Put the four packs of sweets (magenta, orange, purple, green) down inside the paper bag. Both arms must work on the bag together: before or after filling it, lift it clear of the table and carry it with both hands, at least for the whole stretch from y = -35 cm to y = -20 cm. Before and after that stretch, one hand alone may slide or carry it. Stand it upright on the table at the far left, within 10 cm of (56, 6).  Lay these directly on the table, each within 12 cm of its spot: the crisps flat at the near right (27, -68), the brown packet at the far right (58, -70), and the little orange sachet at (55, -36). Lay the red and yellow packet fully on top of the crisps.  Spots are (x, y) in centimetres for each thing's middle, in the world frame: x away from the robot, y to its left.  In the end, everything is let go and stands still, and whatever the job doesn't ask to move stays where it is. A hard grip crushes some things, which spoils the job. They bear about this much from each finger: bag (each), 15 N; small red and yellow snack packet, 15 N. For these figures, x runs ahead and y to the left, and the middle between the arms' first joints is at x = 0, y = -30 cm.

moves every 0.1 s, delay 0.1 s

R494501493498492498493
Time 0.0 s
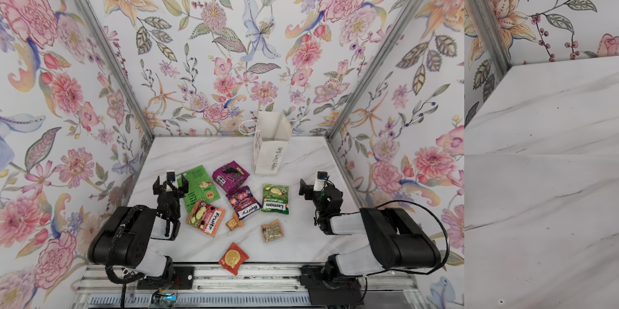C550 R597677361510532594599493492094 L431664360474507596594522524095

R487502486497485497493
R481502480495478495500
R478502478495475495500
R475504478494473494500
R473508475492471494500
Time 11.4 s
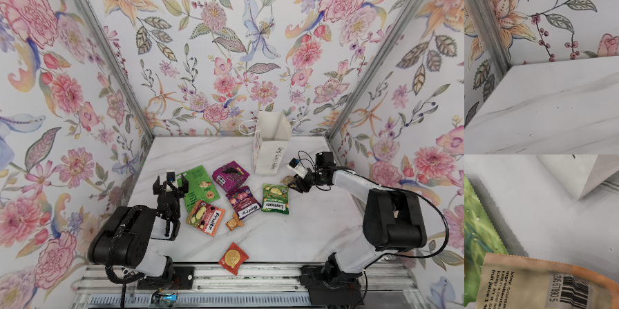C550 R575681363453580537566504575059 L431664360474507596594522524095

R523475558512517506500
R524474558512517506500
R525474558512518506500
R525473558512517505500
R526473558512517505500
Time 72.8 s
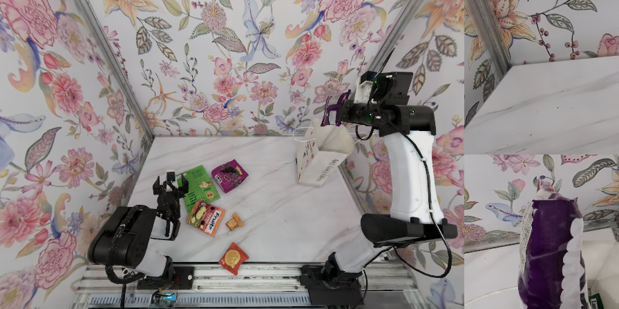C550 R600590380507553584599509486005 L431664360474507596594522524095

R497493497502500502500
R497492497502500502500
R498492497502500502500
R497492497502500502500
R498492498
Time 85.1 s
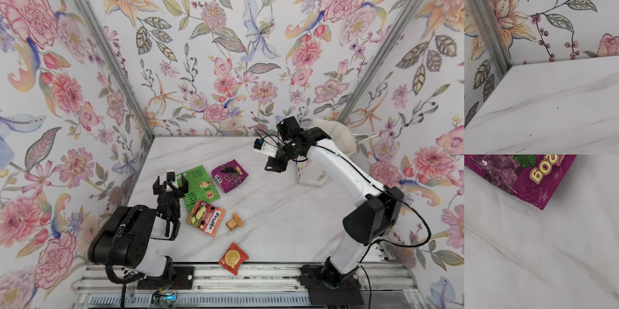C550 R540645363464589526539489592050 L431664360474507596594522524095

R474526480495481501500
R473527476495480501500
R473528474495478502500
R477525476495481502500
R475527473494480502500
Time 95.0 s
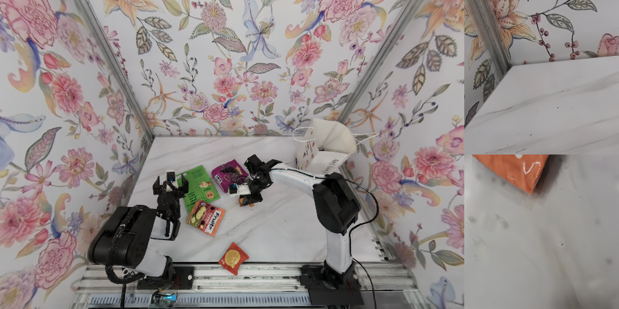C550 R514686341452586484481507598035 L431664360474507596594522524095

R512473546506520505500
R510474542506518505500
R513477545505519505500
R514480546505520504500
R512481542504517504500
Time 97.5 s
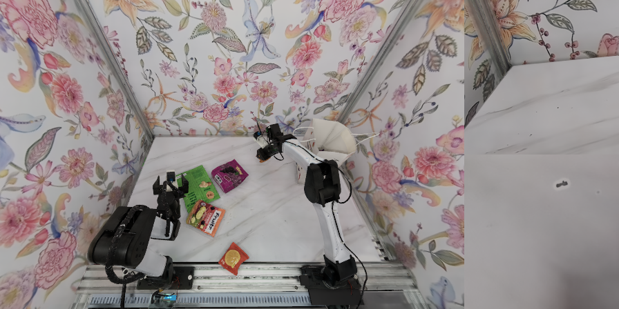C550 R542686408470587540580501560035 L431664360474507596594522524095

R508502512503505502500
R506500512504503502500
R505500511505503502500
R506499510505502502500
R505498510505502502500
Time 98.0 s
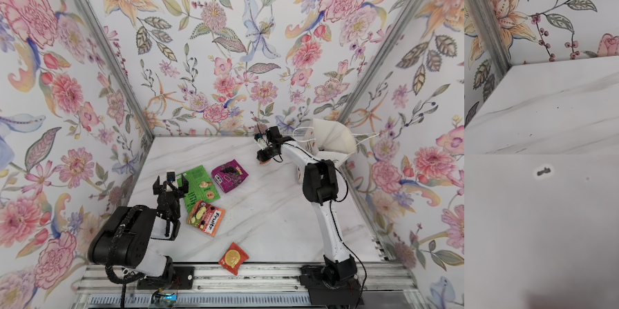C550 R543692409472587539583501556035 L431664360474507596594522524095

R505495511505502502500
R506498509504502501500
R506501508503501501500
R506503507503501501500
R506503505
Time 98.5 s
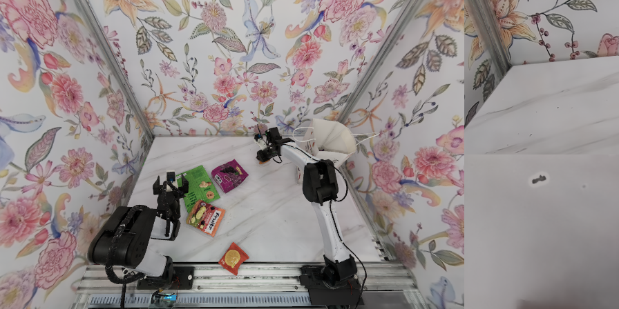C550 R543692411471586542583500556035 L431664360474507596594522524095

R507503504
R508503501
R508503501
R508503500
R508503499
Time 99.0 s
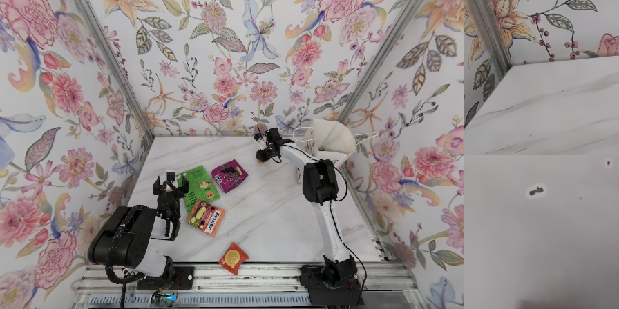C550 R542692412470584544583500556035 L431664360474507596594522524095

R508503499
R508503498
R507503497
R506503497498501498500
R506503496497501498500
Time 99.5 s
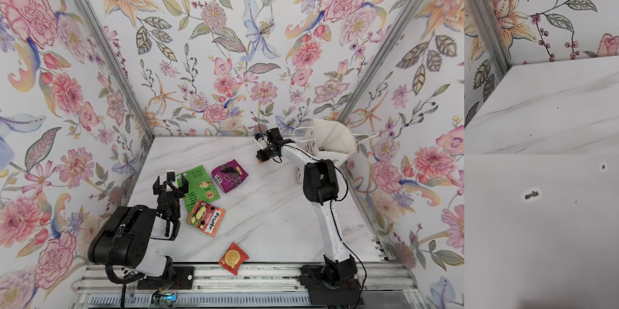C550 R543692413469583545583501556035 L431664360474507596594522524095

R505503496497501498500
R505503496498501498500
R505502498
R504502498
R504502498
R503501498
R503502498
R502501498
R502501498
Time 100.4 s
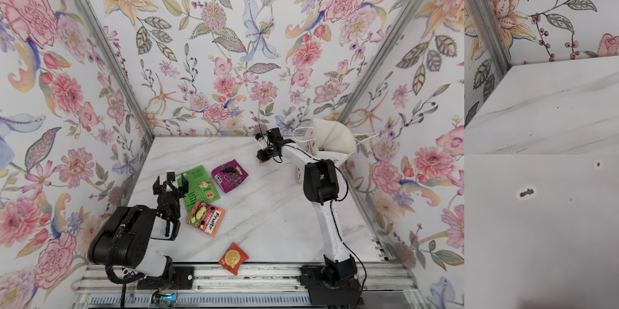C550 R543692413469584545583500556035 L431664360474507596594522524095

R501501498
R501501498
R500501498
R499501499
R499501499
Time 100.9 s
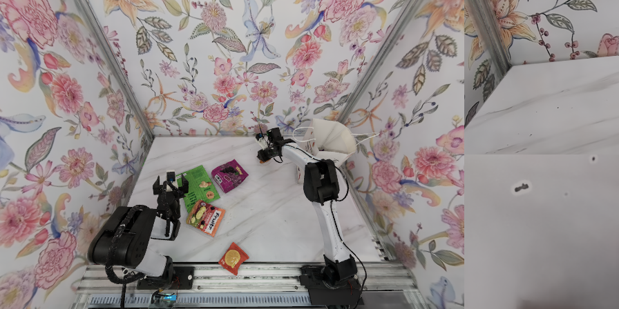C550 R544692413470584545584500555035 L431664360474507596594522524095

hold
R499501499
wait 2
R499501499
R499500499499500500540
R499499499499500500540
R495491506503499502531
R493489508504499503510
R492488508504499503506
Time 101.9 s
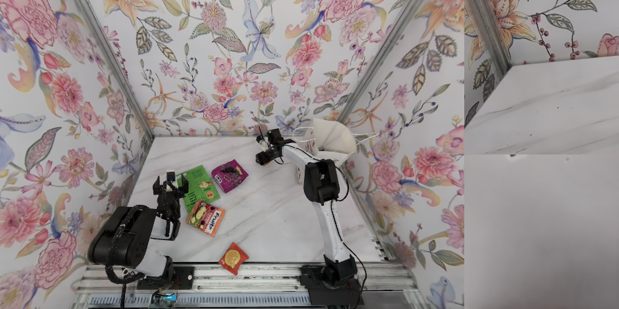C550 R546695410474587541584500555080 L431664360474507596594522524095

R492487509504499504500
R498472500504499504500
R503456492505499504500
R509442484505499504500
R509428483507499505500
R500430500512499506500
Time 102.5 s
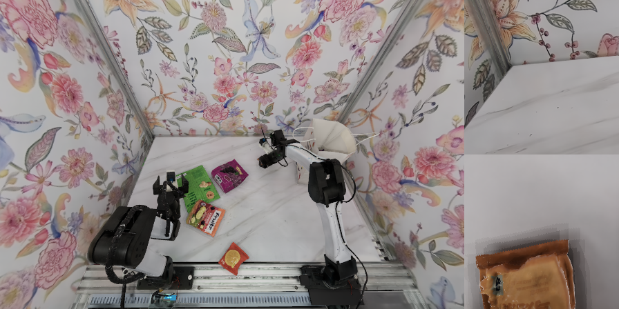C550 R552693401477591533585502553083 L431664360474507596594522524095

R490437513516498507500
R484450520516497507500
R483460519514497507500
R483462519514497507500
R483461521515497507500
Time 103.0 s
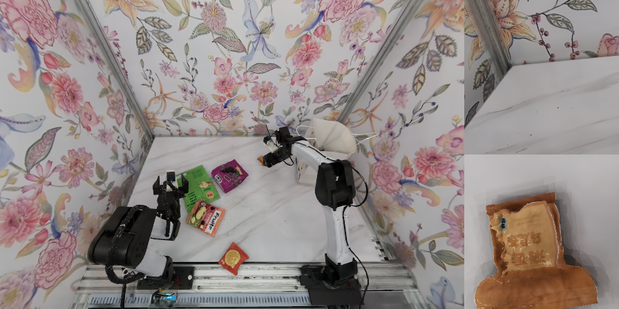C550 R554686398478592533585502552083 L431664360474507596594522524095

R484462521515497507500
R486464520514497506500
R489472517511498505500
R492483513507498504500
R494494507504499502500
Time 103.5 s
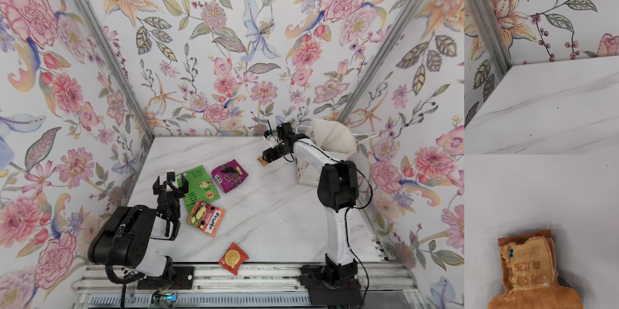C550 R552677402473587542584500554083 L431664360474507596594522524095

R497501502
R499504500
R500504498
R500505498
R500505498
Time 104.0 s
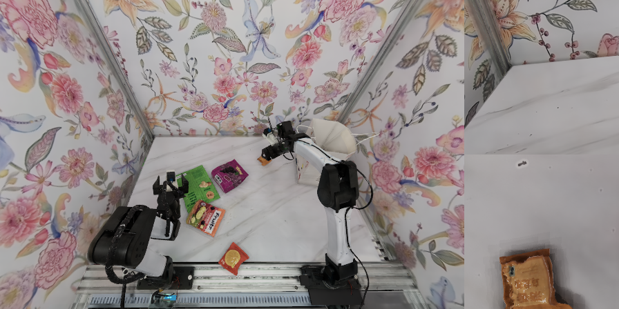C550 R551676404471584545584500554083 L431664360474507596594522524095

R500505498
R501505498
R501505498
R501504498
R501504498
R494505485503494498492
R487505473508487497492
R480501463512481496495
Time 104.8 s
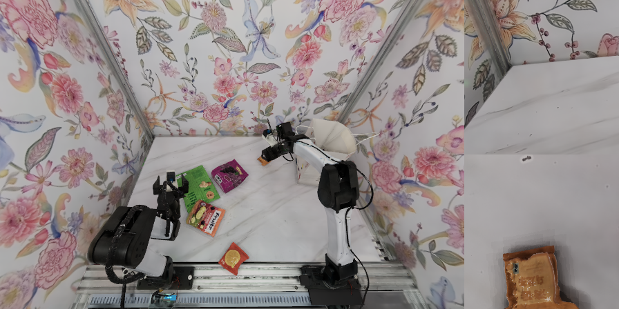C550 R551679401471585543583500556078 L431664360474507596594522524095

R474485469519478497500
R472475477524477499500
R473476478525477500500
R474481477523477500490
R474485475522477499490
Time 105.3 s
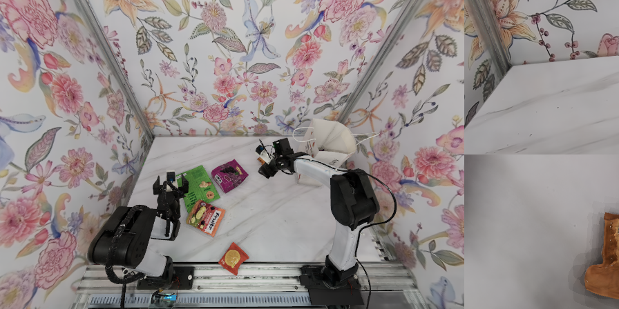C550 R543680384465582545566488574076 L431664360474507596594522524095

R473486474522476499494
R472485472522476499500
R472484472522476499500
R472484471521477500500
R473485471521477500491
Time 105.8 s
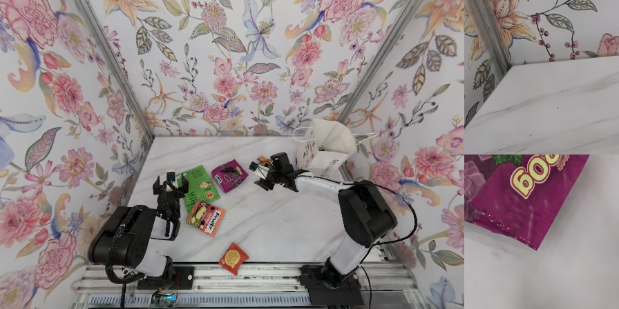C550 R533680368452573548538468587066 L431664360474507596594522524095

R474487470521477499491
R474487469521477499495
R473487468520476499500
R473487467520476500500
R473487467520477500500
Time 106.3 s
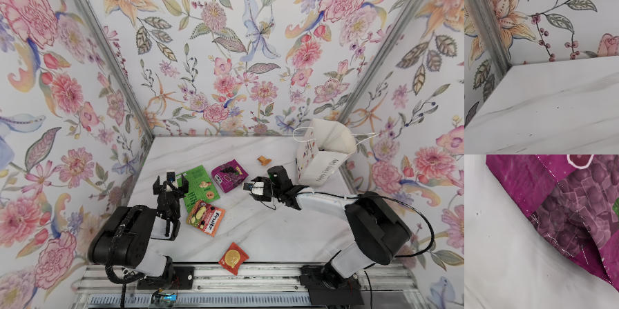C550 R525680354442567547513451586058 L431664360474507596594522524095

R474489466519477499490
R474489466519477499490
R475489466519477499495
R476491465519477499500
R476492464519478499500
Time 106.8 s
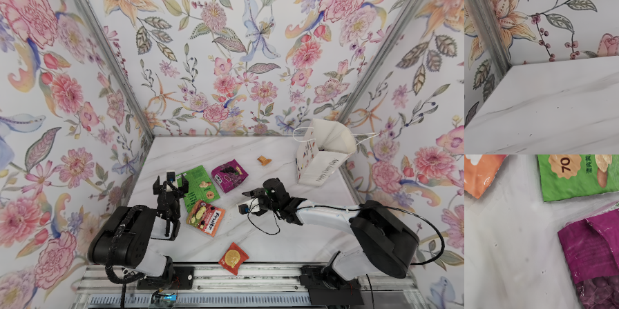C550 R514678337430560539483433573049 L431664360474507596594522524095

R476491463518478500500
R476492463518478500491
R477491465518478499491
R477492465518478499495
R477493464518478499500
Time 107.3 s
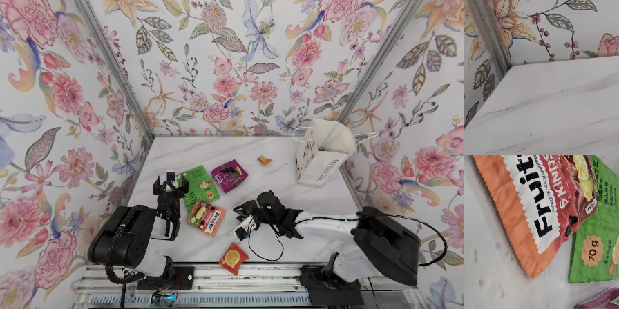C550 R504678321422557527461422549040 L431664360474507596594522524095

R477501466517480499500
R477508470516481499500
R484509483511488499500
R489519496507494499500
R491521505504499500500
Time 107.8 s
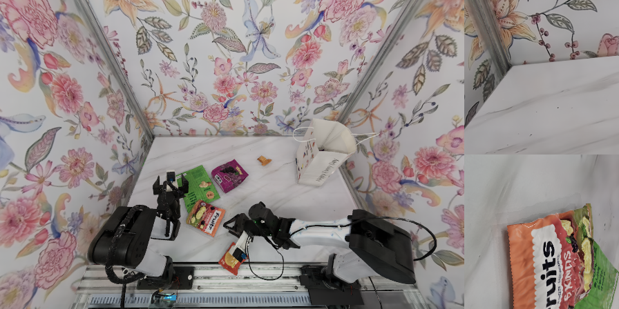C550 R496679308418555516449417524040 L431664360474507596594522524095

R490523507
R492518505
R493512505502501502500
R494509505502501503500
R495510505
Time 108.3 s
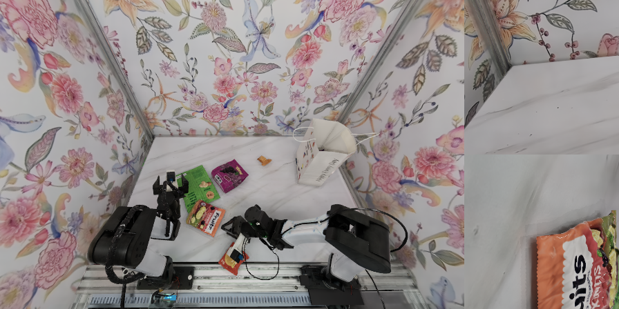C550 R493687309418555516448417522040 L431664360474507596594522524095

R497510504
R498510503
R499510503
R499512502
R500514502
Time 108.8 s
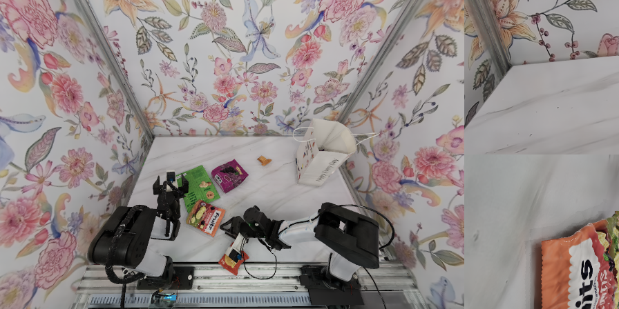C550 R492689309417554516450416521040 L431664360474507596594522524095

R500511502
R500508502
R501507501
R501507501
R502507501
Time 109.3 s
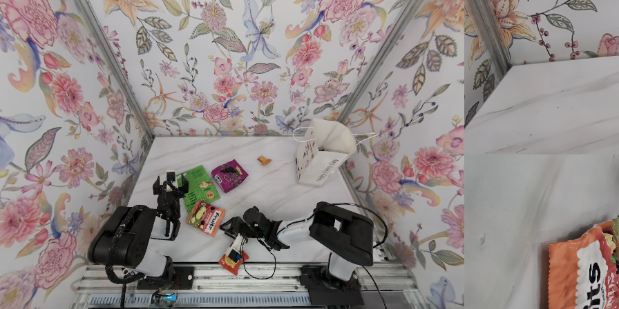C550 R492690310417553517450416521040 L431664360474507596594522524095

R502507501
R502507501
R503507500
R503507500
R504507499499501497500
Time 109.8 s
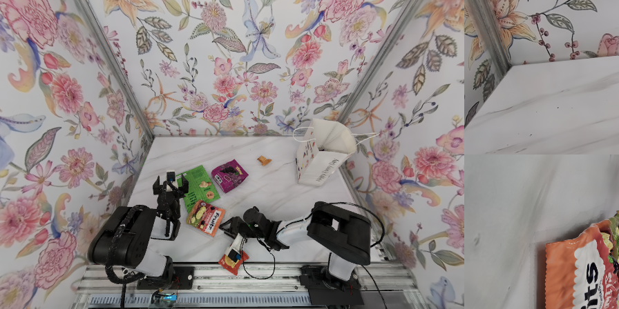C550 R491690310416552517452415520040 L431664360474507596594522524095

R504507499499501497500
R503507499498500497500
R503506499498500497500
R501502499498500497500
R500497501498500497500
R494497503498500497500
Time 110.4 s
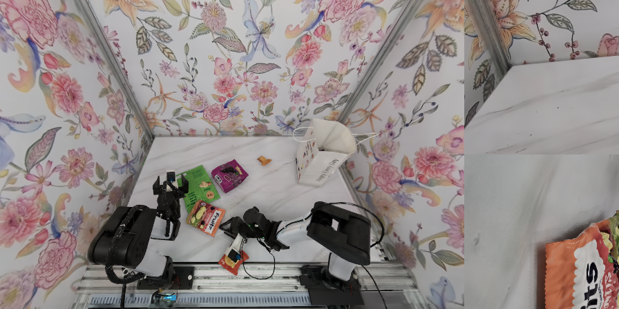C550 R491690310416552518452415520040 L431664360474507596594522524095

R489497505
R484497507
R481497508
R479497508
R479497508
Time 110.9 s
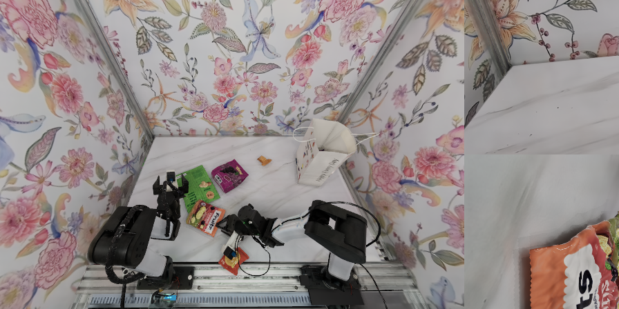C550 R487691312418554517449416521040 L431664360474507596594522524095

R480497507
R482497506
R486498504
R490493503502500508500
R493488501505500514500
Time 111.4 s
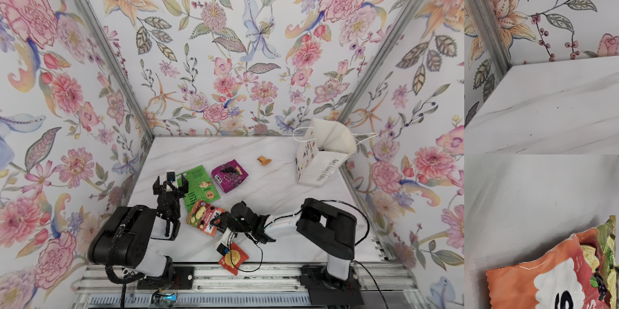C550 R481691315418554518450416520040 L431664360474507596594522524095

R495484500508500521500
R495479501509500524500
R494480501507499520500
R493480501505499514500
R493481501503499510500
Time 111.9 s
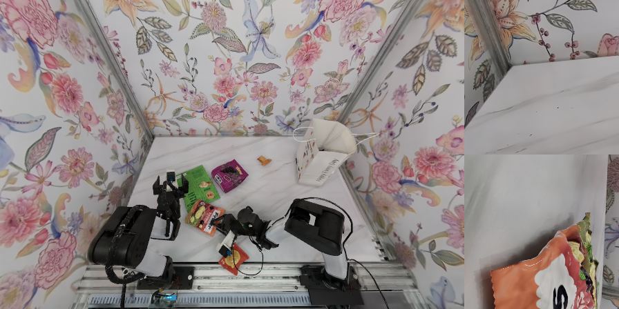C550 R481690315410538522464408514040 L431664360474507596594522524095

R494481501502499508500
R493481501502499507500
R493482501502499507500
R494482501502499507500
R494483501502499507500
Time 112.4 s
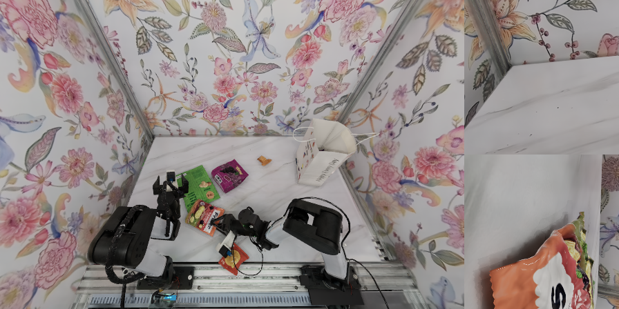C550 R481689315409536522466407514040 L431664360474507596594522524095

R495486501502499505500
R496489501501499504500
R497492501
R498494501
R498495501
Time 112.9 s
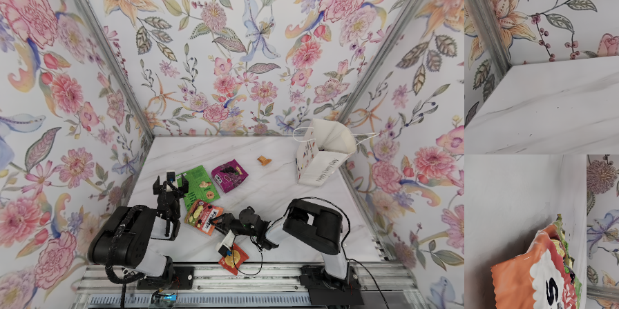C550 R480687315408532521470405513040 L431664360474507596594522524095

R498496502
R499496502
R499496502
R499497501
R499497501
R500498501
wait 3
R498498501500500500494
R496497502501500500494
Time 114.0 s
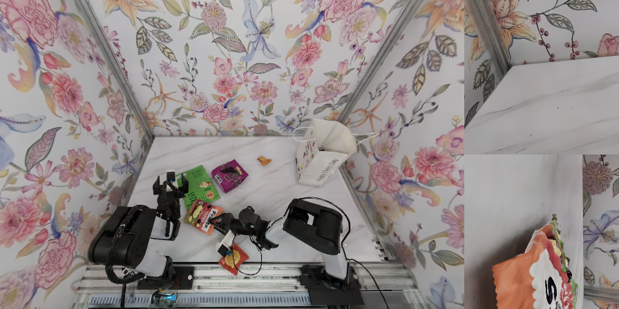C550 R479686315407531521471405512039 L431664360474507596594522524095

R495497502500500500487
R495498502500500499487
R496501502500500498487
R497502502499500498488
R498503501499500498488
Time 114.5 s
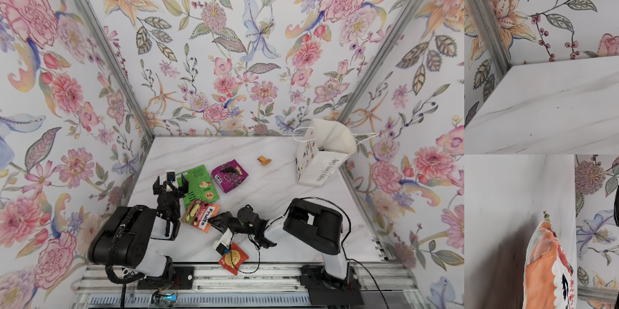C550 R477684316407529521473404511018 L431664360474507596594522524095

R499503501499500498491
R499504500499500498495
R500504500
R500504500
R501504500
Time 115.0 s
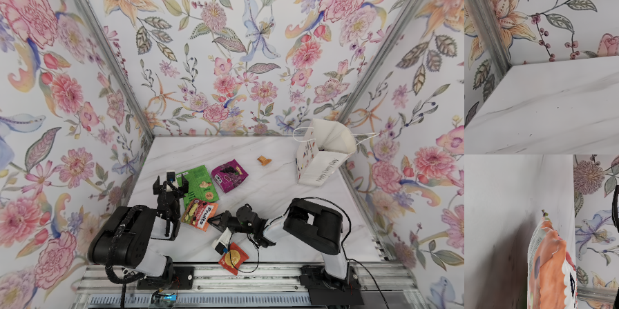C550 R476683317407529521473404511006 L431664360474507596594522524095

R501505500
R501504499
R500504499
R501504500
R501503500
R501503500
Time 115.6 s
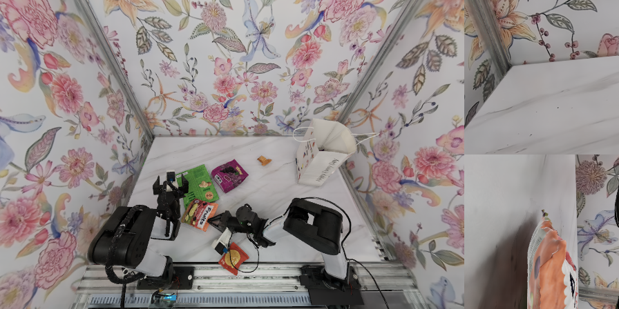C550 R476684317407530521472405512006 L431664360474507596594522524095

R501502499
R501503499
R501502500
R501502500
R501502500
R500502499
R500502499500500499506
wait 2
R501478500499500497504 L487488508495504499500
R501455500498500495500 L474476516489507497500
R500442500496500488500 L468462508486510494500
R498438501494500484500 L475465496482514492500
R500448502491501478500 L491487476475517489500
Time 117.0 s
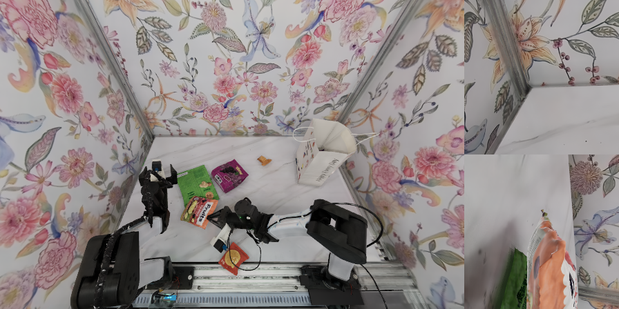C550 R477674316409535520467407514006 L421650364473505596594520526095

R507464500489501472500 L500502466472518486500
R518476509485506474500 L511505456475517484500
R527477519483511478500 L517500451479516483500
R532481526484515487500 L524500451483514484500
R533479533486518495500 L527499454486512484500
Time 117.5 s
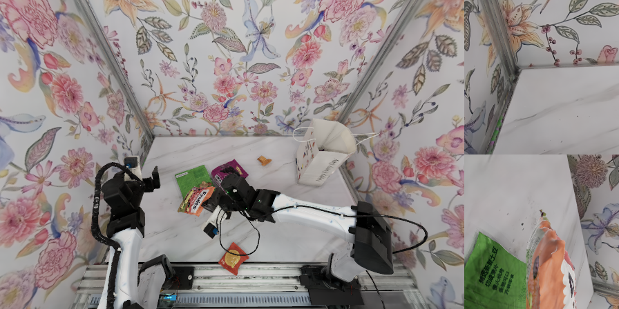C550 R476649321420557518449419529006 L415634349487523596599512511095

R528481530489517501500 L527502461488511486500
R523475529491517505500 L520506475490508489500
R520467531493517509500 L514506487493506492500
R517462530496516511500 L510508495495505495500
R519458532497517512500 L506504497497503497500
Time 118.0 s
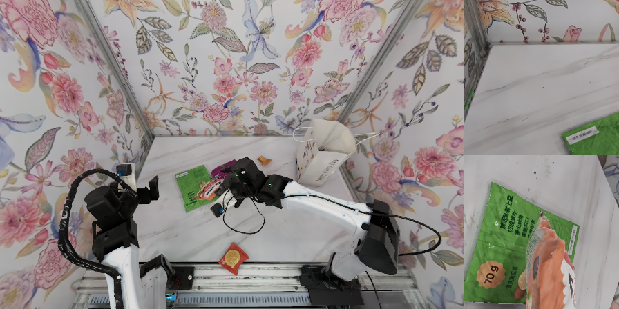C550 R487645332426563525455427552006 L421632338497532595600502502095

R520457532496517513500 L504500498499503498500
R518460530497516512500 L503498499
R521460530497516513500 L502497499
R523460529497516513500 L502496500
R522461527497515513500 L500497500
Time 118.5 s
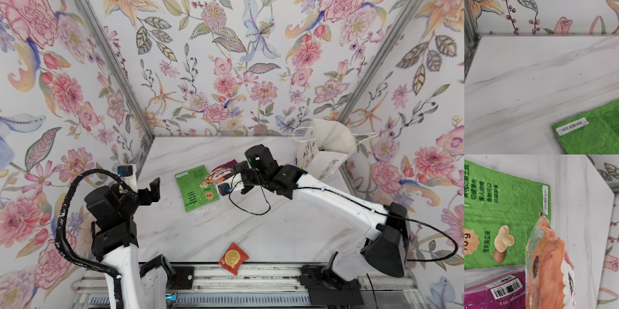C550 R496636342427558535474428565006 L422633337500534594600499500095

R524458527497516514500
R525457526498516515500
R523460523498515514500
R526458523498515514500
R528457523498515515500
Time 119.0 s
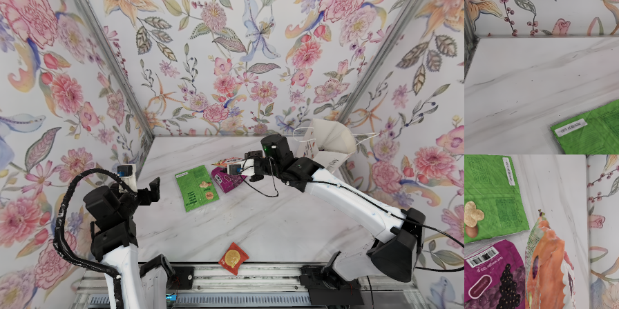C550 R507628351429554546496432573006 L422633337501534594600499499095

R527459521499514514500
R529458519499515515500
R529456518499515515500
R527459516500514515500
R530458517500514515500
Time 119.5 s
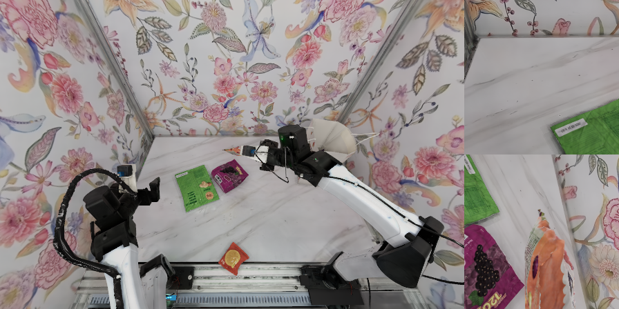C550 R518619358433549556520438576006 L422633337501534594600499499095

R532458515500515516500
R530460514501514515500
R532458512501514516500
R533456511501514516500
R531458511502513515500
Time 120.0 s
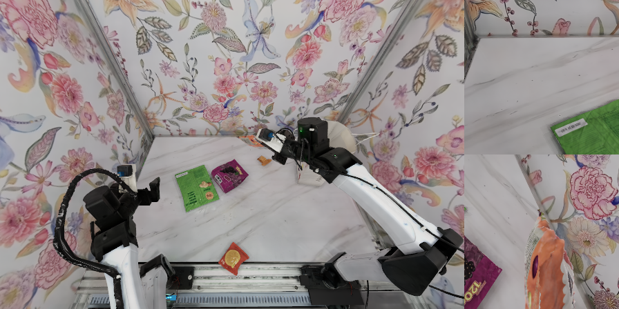C550 R531611362439543566542447574005 L422633337501534594600499499095

R533457509502513516500
R534458506502514516500
R532461505502513515500
R533459503503513516500
R535458503503514517500
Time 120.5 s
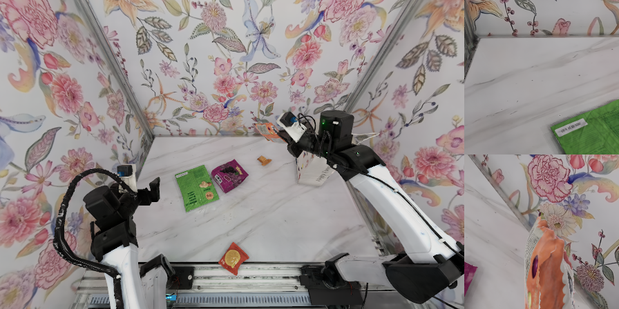C550 R545601365446538575562458566005 L422633337501534594600499499095

R532462503503512515500
R534461503503513516500
R535461503503514517500
R529466502503512515500
R532466504502513516500
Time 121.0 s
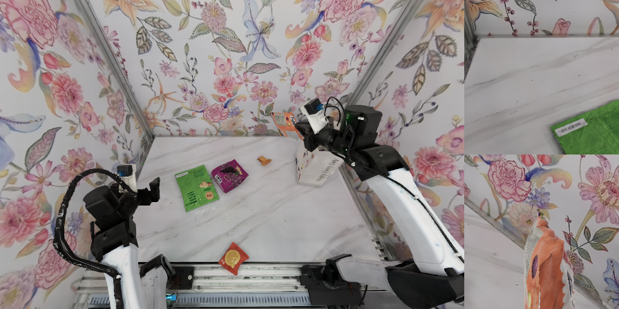C550 R557594366454533583578470555005 L422633337501534594600499499095

R535466506501514517500
R529470506502512513500
R531473509500513514500
R532479513498514515500
R540482520495517517500
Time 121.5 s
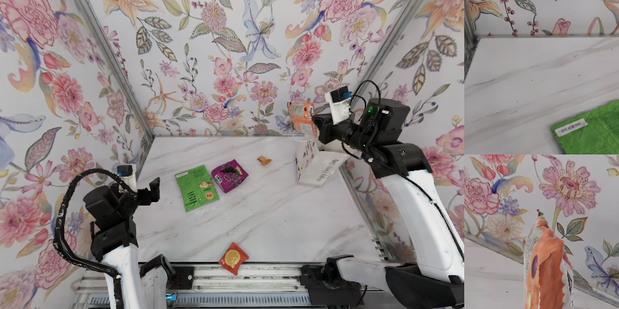C550 R569586366464529589590486541005 L422633337501534594600499499095

R544486524493519518500
R542492527491519518500
R542497527490519518500
R543501526491519518500
R545503524491520517500
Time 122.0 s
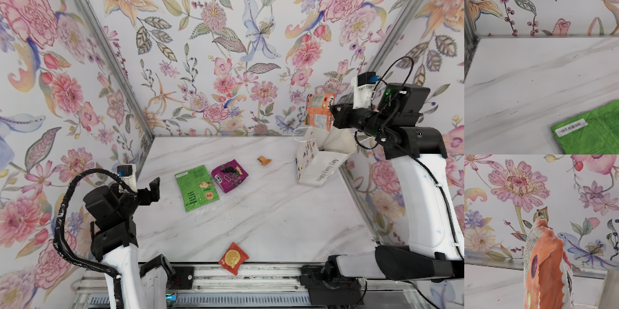C550 R586582374479534592598511518005 L422633337501534594600499499095

R544504521492519516500
R539503518494517514500
R534503515495515512500
R523501511498510508500
R520499511499509506500
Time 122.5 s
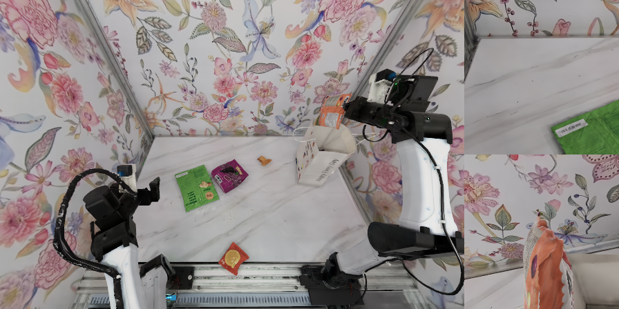C550 R600585379492543590595530494005 L422633337501534594600499499095

R518499510500508505500
R520498511501508505500
R519499511501507504500
R518498512501507503500
R516497512502506502500
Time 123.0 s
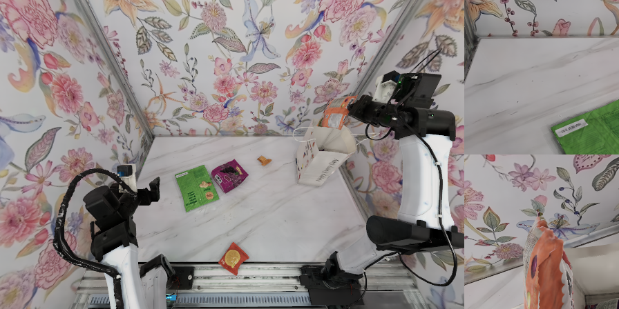C550 R605587380496547588592536485005 L422633337501534594600499499095

R516497512502506502500
R517498511502506502500
R515496511502505501500
R512496510503504500500
R509495509503503499500
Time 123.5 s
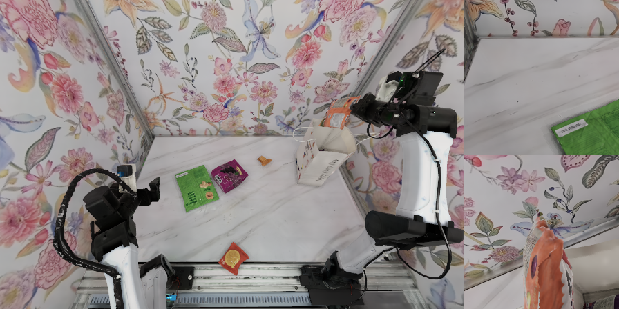C550 R608587381498549587590540480005 L422633337501534594600499499095

R508495509503502499500
R508495509504502499500
R508494510504502499500
R507495509504502499500
R506496508503501499500
